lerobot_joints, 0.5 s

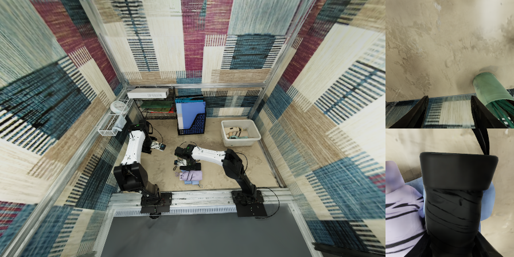R joints 63 126 104 -69 2 -23, 197 71 51, 1 -2 -100, 100 -6 1, 47. L joints 8 88 86 -83 0 112, 282 344 185, 6 2 -100, -97 24 -6, 60. Camera -112 59 889, 63 -1 -78, -2 -100 -1
{"right_j1.pos": 63.1, "right_j2.pos": 126.2, "right_j3.pos": 104.4, "right_j4.pos": -68.8, "right_j5.pos": 1.6, "right_j6.pos": -23.3, "right_grip.pos": 53, "left_j1.pos": 7.8, "left_j2.pos": 88.5, "left_j3.pos": 86.0, "left_j4.pos": -82.5, "left_j5.pos": -0.1, "left_j6.pos": 112.1, "left_grip.pos": 67}

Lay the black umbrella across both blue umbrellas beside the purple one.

{"right_j1.pos": 63.1, "right_j2.pos": 125.9, "right_j3.pos": 104.4, "right_j4.pos": -69.0, "right_j5.pos": 0.9, "right_j6.pos": -23.1, "right_grip.pos": 39, "left_j1.pos": 7.8, "left_j2.pos": 88.5, "left_j3.pos": 86.0, "left_j4.pos": -82.5, "left_j5.pos": -0.1, "left_j6.pos": 112.1, "left_grip.pos": 67}
